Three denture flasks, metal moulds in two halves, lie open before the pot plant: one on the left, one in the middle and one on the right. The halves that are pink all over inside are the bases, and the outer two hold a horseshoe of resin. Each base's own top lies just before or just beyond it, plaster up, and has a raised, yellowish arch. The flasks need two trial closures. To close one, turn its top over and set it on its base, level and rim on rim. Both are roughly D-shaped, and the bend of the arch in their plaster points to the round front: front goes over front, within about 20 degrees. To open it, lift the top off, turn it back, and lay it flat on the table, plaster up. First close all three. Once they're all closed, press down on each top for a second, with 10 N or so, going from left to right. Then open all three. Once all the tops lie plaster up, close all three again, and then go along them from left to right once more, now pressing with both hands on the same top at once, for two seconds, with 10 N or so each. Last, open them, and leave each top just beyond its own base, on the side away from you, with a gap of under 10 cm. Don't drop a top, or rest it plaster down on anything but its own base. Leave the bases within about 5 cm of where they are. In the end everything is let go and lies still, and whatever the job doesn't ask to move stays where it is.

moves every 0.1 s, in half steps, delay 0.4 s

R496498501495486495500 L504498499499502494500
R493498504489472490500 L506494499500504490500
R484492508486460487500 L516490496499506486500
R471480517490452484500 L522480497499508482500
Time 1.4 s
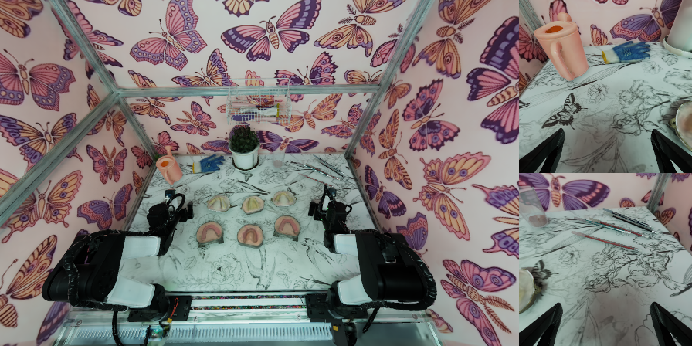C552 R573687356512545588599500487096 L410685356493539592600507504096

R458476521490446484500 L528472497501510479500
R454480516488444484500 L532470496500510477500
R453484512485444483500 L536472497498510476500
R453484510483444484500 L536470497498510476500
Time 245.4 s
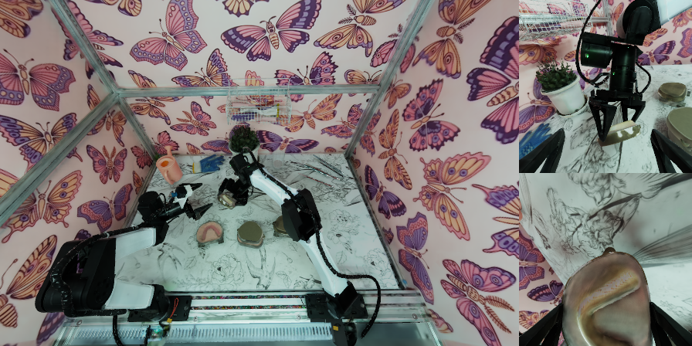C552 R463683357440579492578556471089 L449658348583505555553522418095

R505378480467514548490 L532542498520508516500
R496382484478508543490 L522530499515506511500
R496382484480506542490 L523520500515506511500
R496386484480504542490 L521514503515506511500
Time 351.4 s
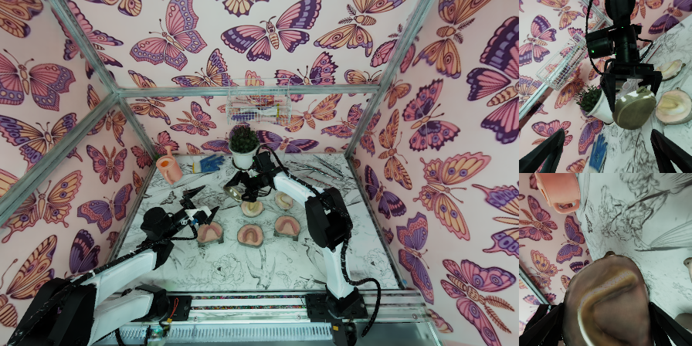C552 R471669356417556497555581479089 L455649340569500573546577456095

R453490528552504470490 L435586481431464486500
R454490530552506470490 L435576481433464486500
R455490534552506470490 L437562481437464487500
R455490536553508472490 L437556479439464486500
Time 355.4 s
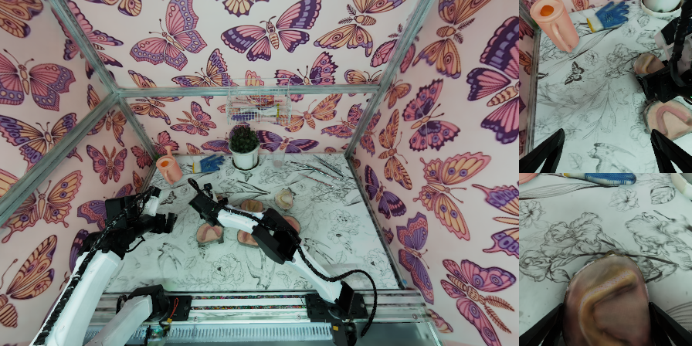C552 R446698359480571568596498529089 L411661328505573568599507485095

R497474497 L502500500498502499500
R497458495
R511432495496500501500 L503502497496502499500
R524408496494500501500 L507504494493500498500
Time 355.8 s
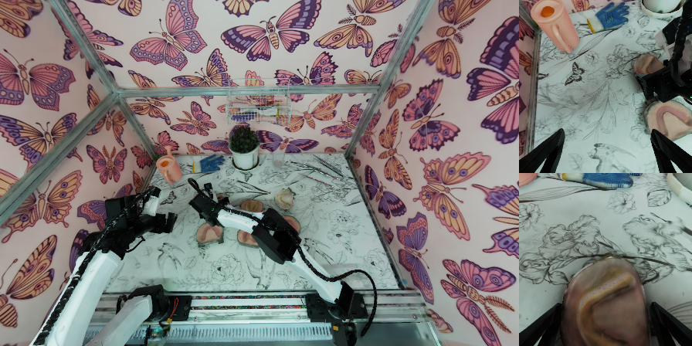C552 R447697359481570569596498528095 L411661328505573569599507486095

R530404495 L507506494493500498500
R545394491495500505500 L507506494493500498500
R563400488495500505500 L504508493493500498500
R574420483493500504500 L504508491493500498500
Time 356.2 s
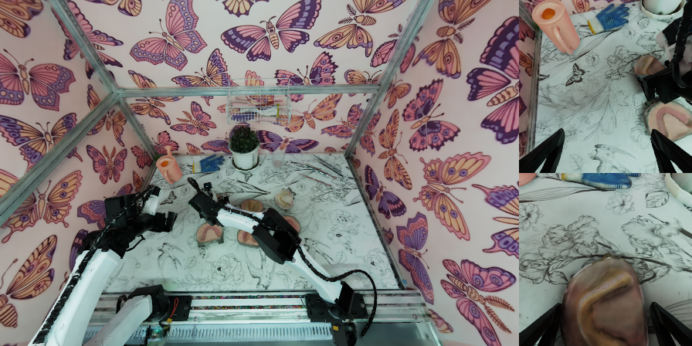C552 R447696359483571569596496528095 L411661329505573569599508485095

R579434478490500502500 L506506492493500498500
R578444474490498502500 L506506492493500498500
R573450471491496504500 L506506492493498498500
R575450471491494504500 L506508492493498498500
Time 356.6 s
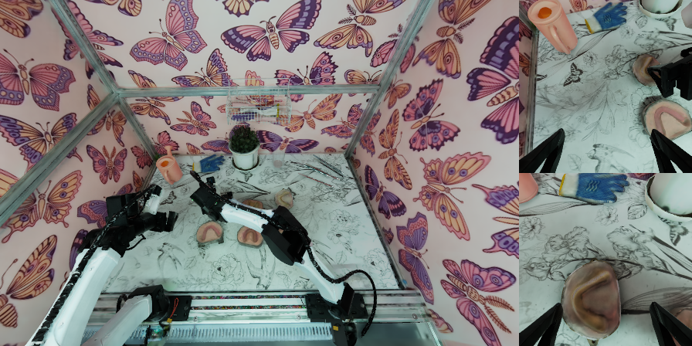C552 R455685359484571569596496526095 L411661329506573568599507485095

R574448473491494506500 L506508490491498498500
R570448474492494508500 L506508492491498498500
R570450474492494508500 L504506493491498498500
R570454474494492508500 L504506491491498498500
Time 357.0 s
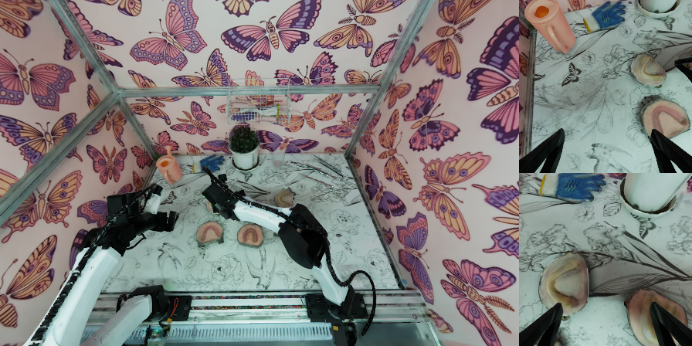C552 R469679356488573568597494523095 L412661329506574567599506484095

R569460472494492508500 L504508491491498498500
R571464470493492506500 L506508490491498498500
R571464470492492508500 L506508490491498498500
R567464471492492508500 L506508490491498498500
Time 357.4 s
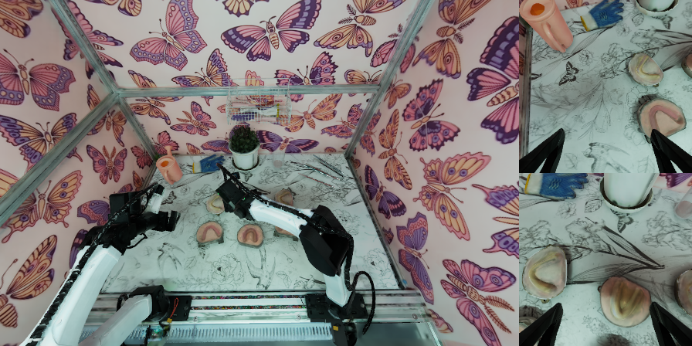C552 R482674354490574566598495521095 L414661329507575566599505484095

R570468468491492506500 L504508491493498498500
R572472465491490504500 L506508490491498498500
R573478461490490502500 L504508491491498498500
R574482459488490503500 L504508491492498500500
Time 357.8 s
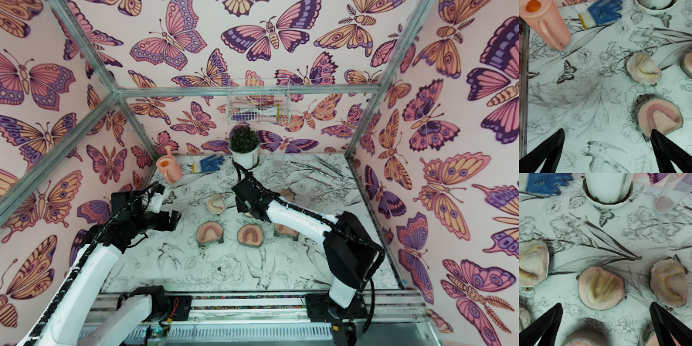C552 R496670351490575565598495520095 L415661329508576564599504483095

R576482458488490503500 L504508491492498500500
R572486459488490503500 L504508491494498500500
R574486457488490503500 L502508491493498498500
R573490455488490503500 L502508491493498498500
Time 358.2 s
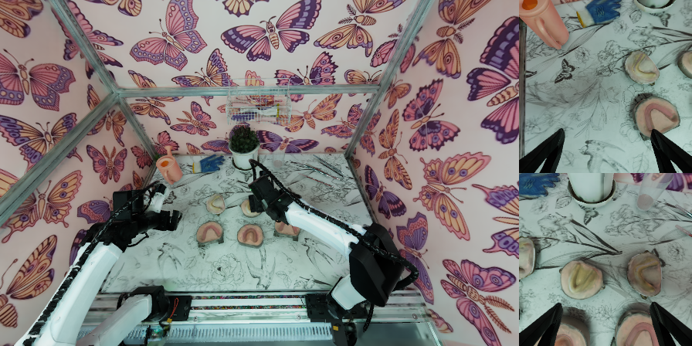C552 R510666348491575565598497518095 L416661329508577563599503484095

R571492453488488503500 L502508491491498498500
R570494451488488503500 L502506491492498500500
R568494452488488503500 L502506491494498500500
R564496453486488503500 L502508491494498500500
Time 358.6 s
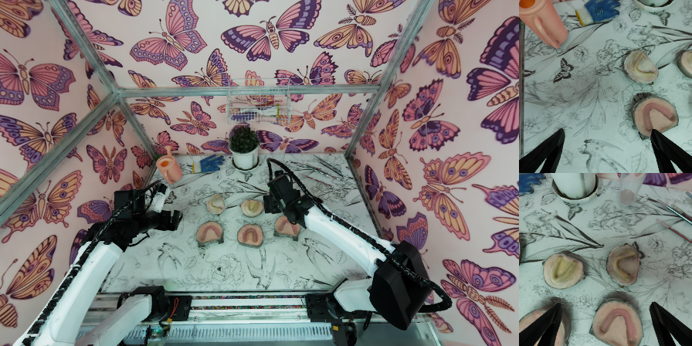C552 R523664346492576564599497516095 L416661329509578562599502484095

R566498450486486503500 L501508489494498500500
R565500449486486503500 L501508489494498500500
R561504446486484503500 L502506491494500500500
R551504448489484505500 L500504494494500500500
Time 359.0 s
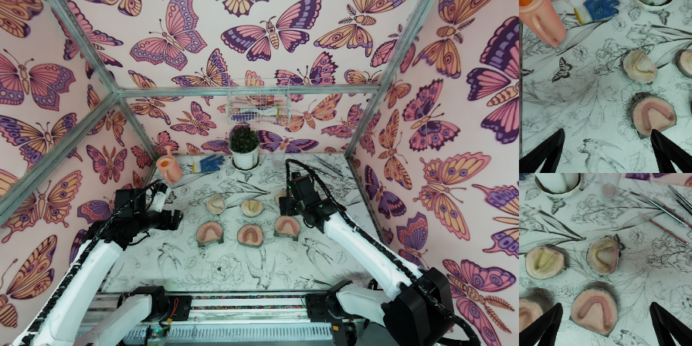C552 R537662342494578563599497514095 L417661329509579561599502484095

R537504451489482505500 L501504496
R526506456489482507500 L501504496
R515504461491482506500 L500506494
R507506463492484508500 L501504496
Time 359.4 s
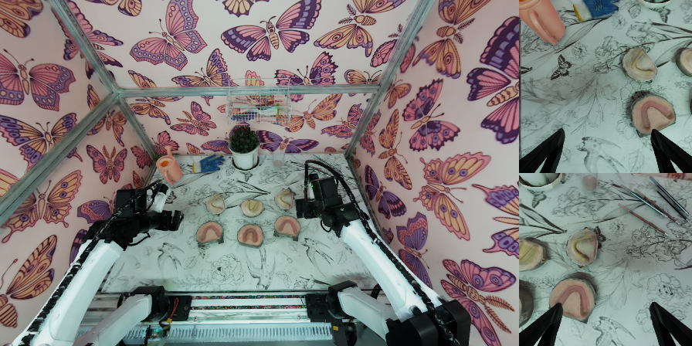C552 R551661338497579561599496511095 L417661328509580560599501484095

R494504468494484508500 L501504496
R491502471494486510500
R491502473494486510500
R496502474494488510500
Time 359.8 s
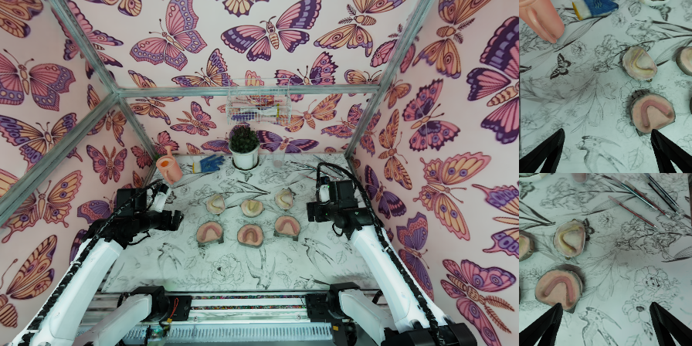C552 R560661334497581559599495512095 L417661328509580559599501484095

R496502474494488510500
R495502472496488509500
R493502473496488509500 L500500500498500499500
R488500476496488509500
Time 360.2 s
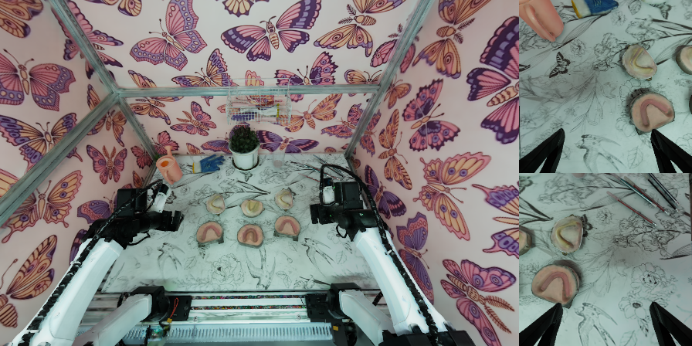C552 R562661333496582558599495513095 L417662327509581558599501484095

R481500480496488509500
R479500483496488509500
R479500483497490511500 L499496502
R477500483497490511500
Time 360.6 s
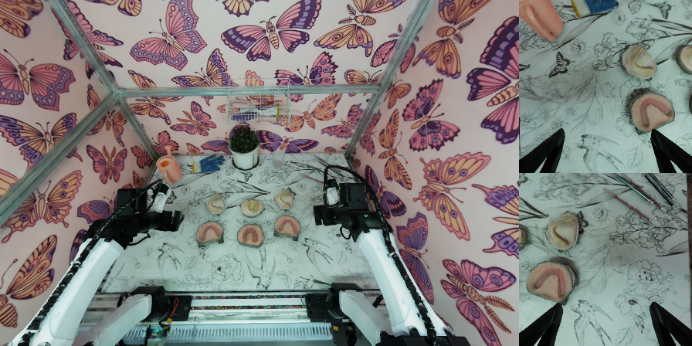C552 R565661332497582557599495513095 L417662327509581558599501484095

R480498486498492509500
R485498489500494506500
R490500494499496504500
R495502497
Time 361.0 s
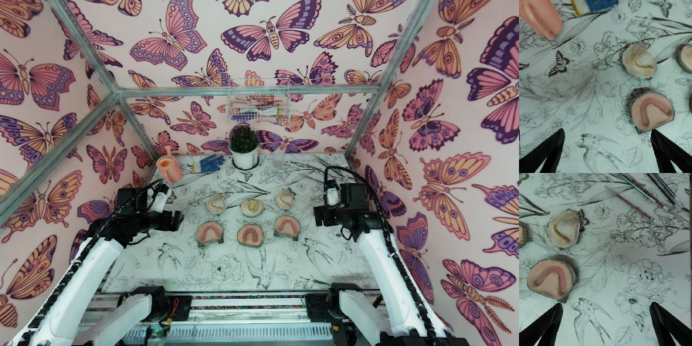C552 R565662331495583556599496515095 L417662327509581557599500484095

hold
hold
hold
hold
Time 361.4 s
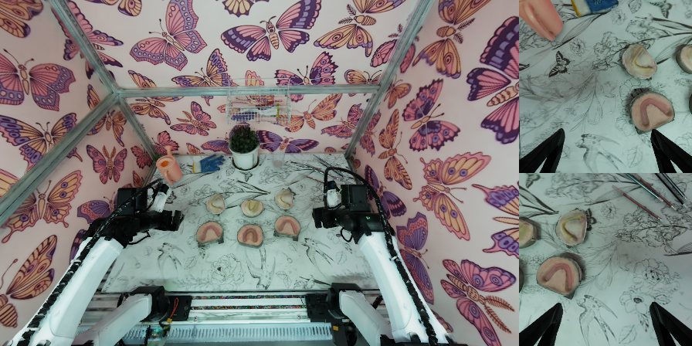C552 R563661329491582556598499518095 L417662327509581557599500484095

hold
hold
hold
hold
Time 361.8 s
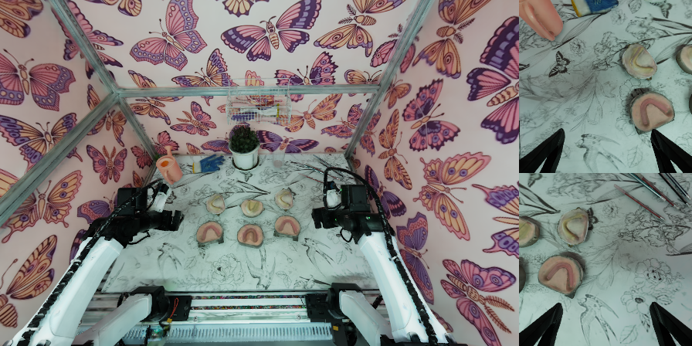C552 R562661329490583555598500518095 L417662327509581557599500484095

hold
hold
hold
hold
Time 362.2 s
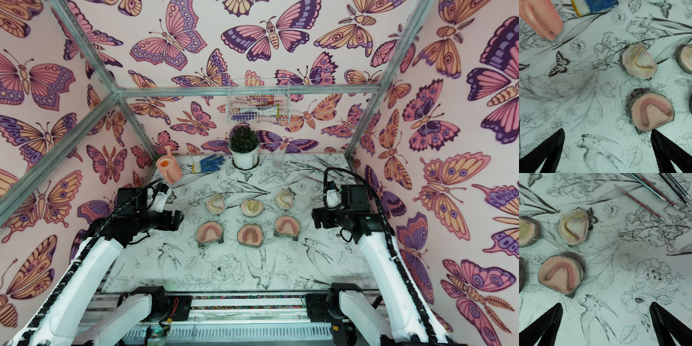C552 R562661329490583555598500518095 L417662327509581557599500484095

hold
hold
hold
hold
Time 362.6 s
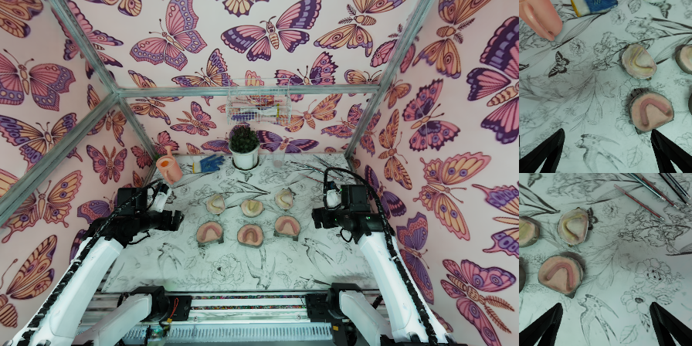C552 R562661329490583555598500518095 L417662327509581557599500484095

done
